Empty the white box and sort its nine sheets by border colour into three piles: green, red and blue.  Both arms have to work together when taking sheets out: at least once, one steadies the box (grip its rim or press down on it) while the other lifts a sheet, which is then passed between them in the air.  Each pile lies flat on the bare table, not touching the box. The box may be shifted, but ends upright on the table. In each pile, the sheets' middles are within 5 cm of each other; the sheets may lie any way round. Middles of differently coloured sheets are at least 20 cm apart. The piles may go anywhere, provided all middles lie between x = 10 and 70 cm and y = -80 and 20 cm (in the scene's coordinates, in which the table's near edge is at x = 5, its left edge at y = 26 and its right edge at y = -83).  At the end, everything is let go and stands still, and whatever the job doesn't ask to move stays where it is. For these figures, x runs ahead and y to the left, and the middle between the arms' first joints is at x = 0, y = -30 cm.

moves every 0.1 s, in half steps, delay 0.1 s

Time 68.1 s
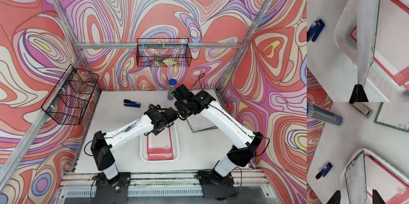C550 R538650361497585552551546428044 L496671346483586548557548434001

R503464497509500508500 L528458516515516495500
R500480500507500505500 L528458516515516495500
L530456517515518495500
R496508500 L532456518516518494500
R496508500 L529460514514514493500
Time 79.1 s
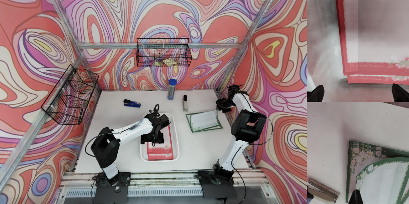C550 R618696392491596527525529407001 L495700329494600497600506505091

R492550535 L499554513503504503500
R495536528 L500542504
R495538526 L496548498
R496534524 L498542499
R498536525 L498542499
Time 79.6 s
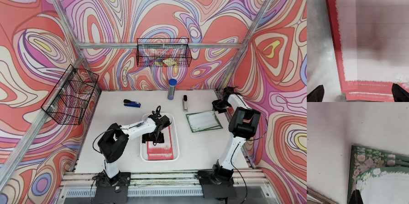C550 R616705397490596527525528407001 L495708332491600498600509503091

R497530518 L497534497
R500526515 L497528497
R501518513 L497524497
R501518513 L495524496
R500520511 L493524495
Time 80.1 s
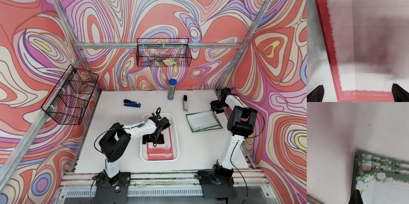C550 R616710400490596527525529408001 L496712332492600499600508503091

R500518511 L492522492
R500512506 L494524493
R503506503 L494526493
L492526492
L492520492
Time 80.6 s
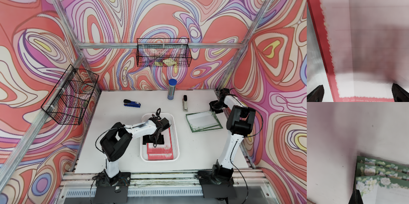C550 R615713401490596528525529408001 L496714333492600499600508503091

L492516492
L491516492
L489516491
L489514491
L489514491
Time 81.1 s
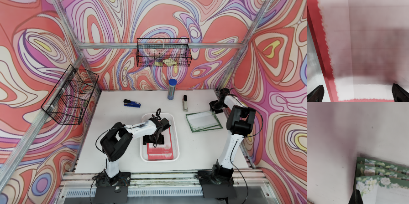C550 R616713401491596528525529408001 L496715333493600499600507503091

L489514491
L489514491
L489514491
L489514491
L489514491
L489514491
L489514491
R497504501500500500514 L491512490
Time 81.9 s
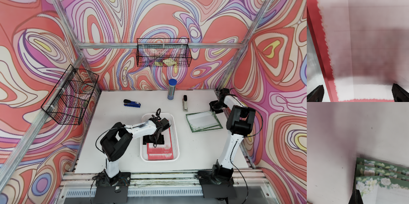C550 R616713401491596528525529408001 L496715333493600499600507503091

R497508501500500500507 L495512491499500502500
R497510507500500500509 L498512490499500502495
R497512512 L498512490498500504495
R496508516500500500513 L499512491498500504491
R497504518500500500509 L498512490498500506493
